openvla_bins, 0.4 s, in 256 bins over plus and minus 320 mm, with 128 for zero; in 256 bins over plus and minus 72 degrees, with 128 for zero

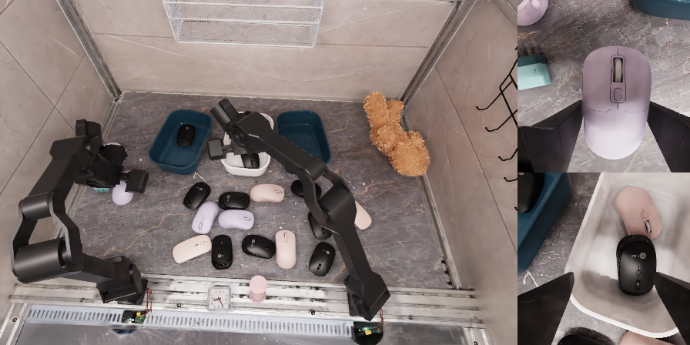R -63 -72 883, -14 8 99, 97 -17 15, 76. L -395 40 828, 2 35 94, 99 13 -7, 54. Camera 821, 2 -52 -85

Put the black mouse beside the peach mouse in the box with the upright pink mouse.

110 176 107 120 132 133 225 128 128 128 128 128 128 119
